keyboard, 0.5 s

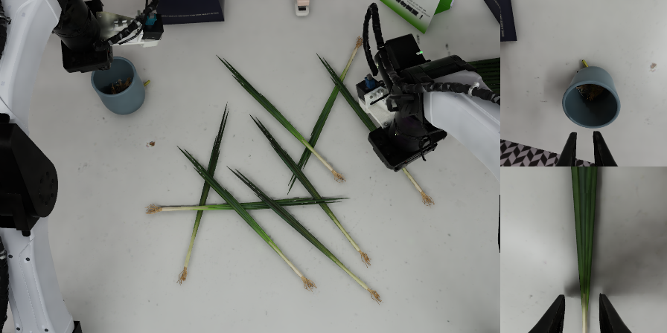R 194 856 337, 0 100 0, 86 0 51, 29. L -278 748 471, 1 99 14, 16 13 -98, 18. Camera 876, -5 93 35, 100 6 0

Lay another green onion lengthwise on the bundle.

R> f4 k1 x24 L> d19 r3 s6 i1 q1 l4 z40
